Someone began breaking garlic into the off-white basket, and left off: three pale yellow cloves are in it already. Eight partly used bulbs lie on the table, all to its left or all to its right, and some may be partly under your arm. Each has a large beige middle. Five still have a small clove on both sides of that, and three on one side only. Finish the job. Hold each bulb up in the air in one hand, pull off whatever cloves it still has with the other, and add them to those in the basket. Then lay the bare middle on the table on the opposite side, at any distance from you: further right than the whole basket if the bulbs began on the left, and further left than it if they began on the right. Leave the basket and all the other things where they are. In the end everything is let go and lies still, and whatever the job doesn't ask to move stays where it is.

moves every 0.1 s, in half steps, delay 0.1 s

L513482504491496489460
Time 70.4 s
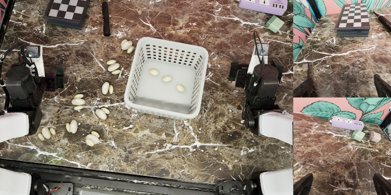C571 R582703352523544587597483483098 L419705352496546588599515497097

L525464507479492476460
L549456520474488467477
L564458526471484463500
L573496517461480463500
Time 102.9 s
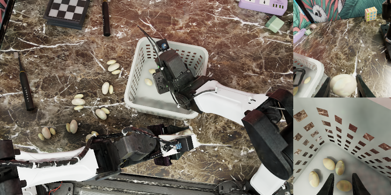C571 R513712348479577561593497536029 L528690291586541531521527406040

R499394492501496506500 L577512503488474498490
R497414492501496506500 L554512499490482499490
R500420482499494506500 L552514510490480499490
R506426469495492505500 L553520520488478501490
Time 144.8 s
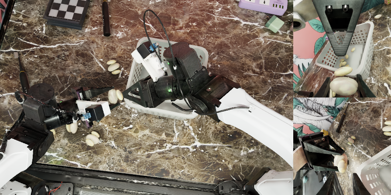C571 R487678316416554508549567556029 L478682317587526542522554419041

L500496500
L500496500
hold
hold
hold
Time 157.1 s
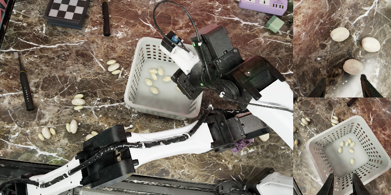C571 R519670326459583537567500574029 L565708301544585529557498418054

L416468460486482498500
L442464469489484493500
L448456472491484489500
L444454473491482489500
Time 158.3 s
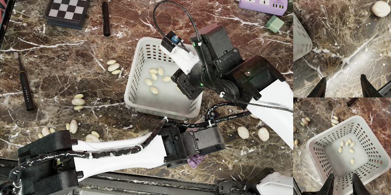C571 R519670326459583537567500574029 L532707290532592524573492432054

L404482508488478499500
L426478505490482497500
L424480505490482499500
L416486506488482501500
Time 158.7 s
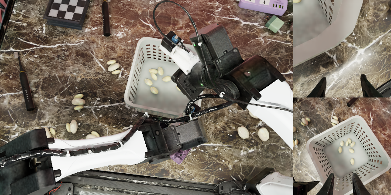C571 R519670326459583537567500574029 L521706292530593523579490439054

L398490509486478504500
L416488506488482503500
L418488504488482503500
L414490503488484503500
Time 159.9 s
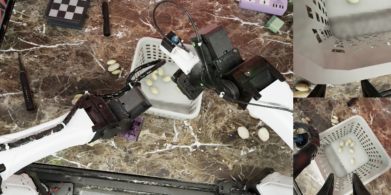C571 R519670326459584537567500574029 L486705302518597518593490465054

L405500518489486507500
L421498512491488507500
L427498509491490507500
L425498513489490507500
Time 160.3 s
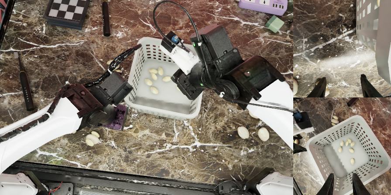C571 R519670326459584537567500574029 L475705308513598517596491474054

L414498523489486507500
L430496517491490507500
L437494516491492505500
L438492522491492505500
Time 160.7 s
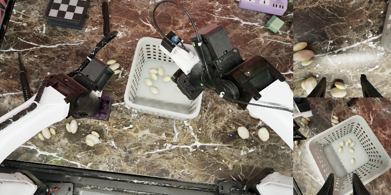C571 R519670326459584537567500574029 L463705314508599514598494483054

L429494531491488507500
L438496524491490507500
L447498515491490507500
L453496510491490507500
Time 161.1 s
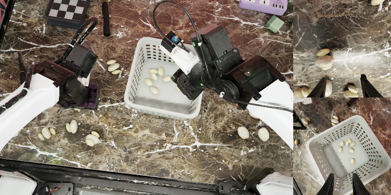C571 R519670326459584537567500574029 L454705320505599512599496490054

L453496512493488507500
L457496509493490507500
L464496504493492507500
L475502497495496507500
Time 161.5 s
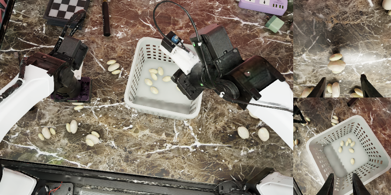C571 R519670326459584537567500574029 L449705324502600510600498496054

L485508492495498505500
L488512487
L491516489
L491520489
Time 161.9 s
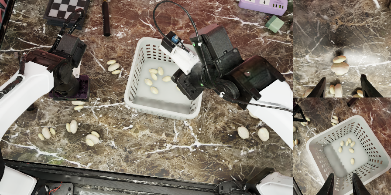C571 R519670326459584537567500574029 L447706325501600509600500497054

L490520487
L488518485
L488512485
L488508485
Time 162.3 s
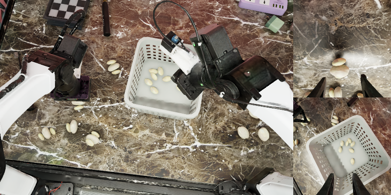C571 R519670326459584537567500574029 L448708326501600509600499497054

L488508483
L488508483
L490506485
L493500491
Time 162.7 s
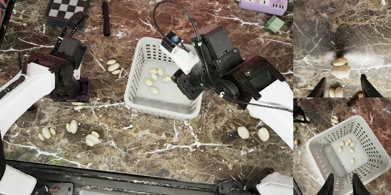C571 R519670326459584537567500574029 L447709325500600508600500497054

L497496494
L498496496
L500494496
L500496496
L500494498
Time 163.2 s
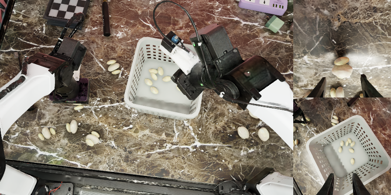C571 R519670326459584537567500574029 L446710324500600507600501497054

L500496498
hold
hold
hold
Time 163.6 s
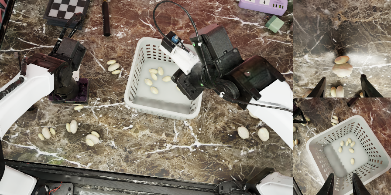C571 R519670326459584537567500574029 L446709324500600507600501497054

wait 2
L500514500
L498526502
L499532504
L501532510
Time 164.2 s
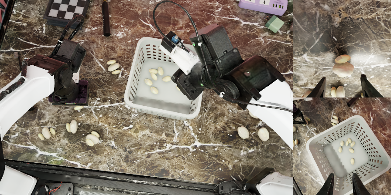C571 R519670326459584537567500574029 L446711322499600506600501497054

L502530514
L502530514
L501532512
L501532510
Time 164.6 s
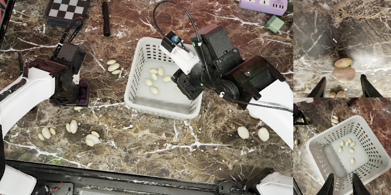C571 R519670326459584537567500574029 L445713323500600507600500498054

L501532508
L501526508
L501522508
L501516508
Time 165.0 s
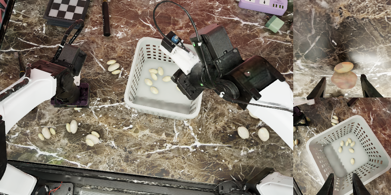C571 R519670326459584537567500574029 L445716323500600508600500498054

L501516508
L501516506
L500516504
L500512504
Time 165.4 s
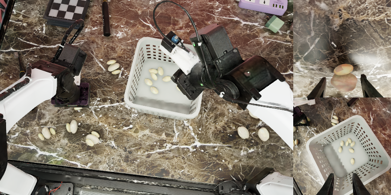C571 R519670326459584537567500574029 L445717324500600508600500498054

L500506504
hold
hold
hold
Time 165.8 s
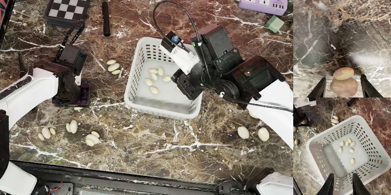C571 R519670326459584537567500574029 L445718324500600507600501497054

hold
L500500500500500500460
L500500500500500500460
L500500500500500500460
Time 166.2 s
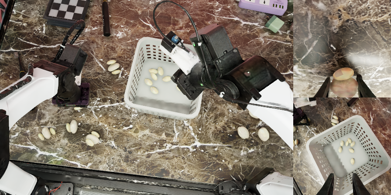C571 R519670326459584537567500574029 L445718324500600507600500497041

L500500500500500500461
L500500500500500500461
L500482500502498500490
L500466500502496498490
L504450500504488485490
L508432503506478471490
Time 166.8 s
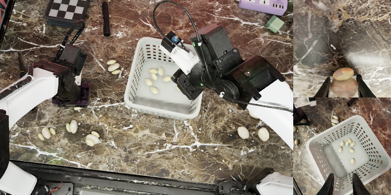C571 R519670326459584537567500574029 L445717324500600507600500498041

L519422504509472461490
L528422501510468454490
L542430495506470451490
L547436488504470449490
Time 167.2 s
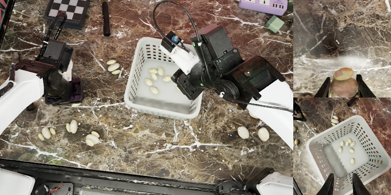C571 R519670326459584537567500574029 L445709324513598512598486511041

L550444482498470448490
L554448479495470446490
R480502486499510510500 L556448483495470446490
R460504473501518522500 L561448484495470446490
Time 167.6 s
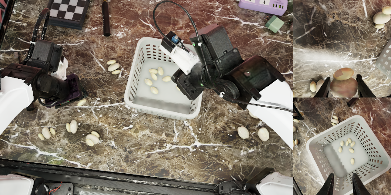C571 R519671325459584537567500574029 L450702322532594515590465525041

R443504463500526530500 L561448486497470444490
R435488466505532540500 L563446488497472442490
R431474476506538546500 L563446490495472442490
R429472481506540548500 L564444494495474442490
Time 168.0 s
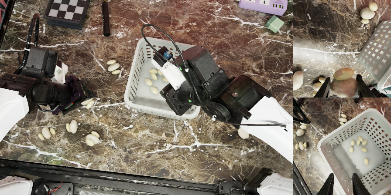C571 R511676317454581536572510569029 L457698319550585518575448540041

R429472483504540548500 L566442494493476440490
R430472485502542550500 L567442492493478440490
R432470484502540552500 L567438492491480441490
R434466486502540552500 L565438492491484443490
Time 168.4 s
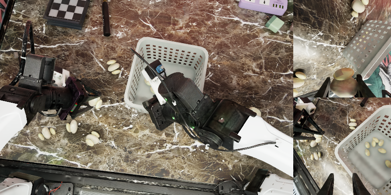C571 R500678309446574541578524558029 L464695317565573522555435553041

R453462498503532544500 L552444498494490452490
R458458503503530542500 L548446498497492456490
R462464505503528538500 L544448497497494460490
R463470497502524534500 L543450493497496462490
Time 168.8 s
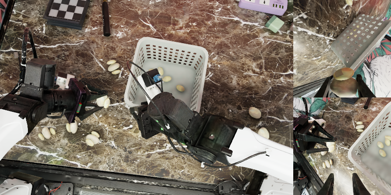C571 R493678306440565547579538548029 L470692316575561524537430562041

R467476496504520530500 L539450493500496466490
R475482509505516522500 L535450494500498468490
R480488519506514515500 L533452494500500470490
R481490525505512511500 L532452494502500469490
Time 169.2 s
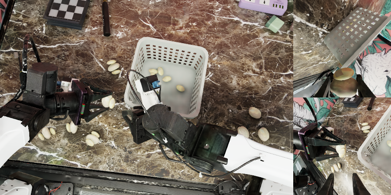C571 R488677303437559550578547542029 L473689315581553526525430566041

R483490522507508509500 L531454492502500469490
R483490522507508509500 L531454490502502469490
R485486522507508509500 L529454492503502473490
R490484519507506509500 L526456495505504479490
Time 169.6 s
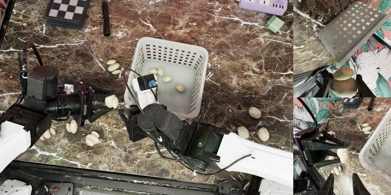C571 R486679305437558551578548541029 L476688315585546527516430570041

R494482517507506509500 L520460496508506483490
R496480513507506507500 L515464494508506487490
R495482511507506507500 L513468492509506489490
R497484510505506505500 L511470491507506489490
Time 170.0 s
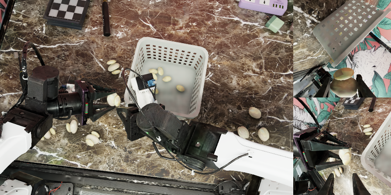C571 R485679305436557552577548541029 L477686315586543527513430570041

R498484512505506505500 L511472491509508491490
R499488510505504505500 L511476493507506491490
R499490506504504503500 L507484495505506495490
R499494504 L504492498
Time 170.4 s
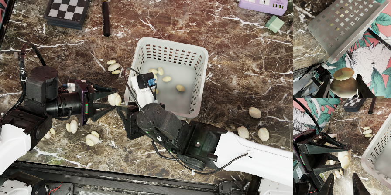C571 R484677307436555554577549541029 L479684315588539527512427568041

hold
hold
hold
hold
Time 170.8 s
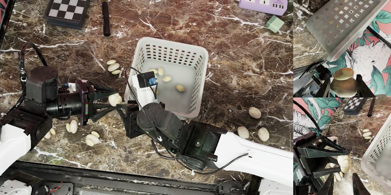C571 R485677307437554555577549541029 L479683314589538526512427568041

R497508506502504500500
R496514513506510497500
R496514513506508497500
R493514511504506500500
R489508509
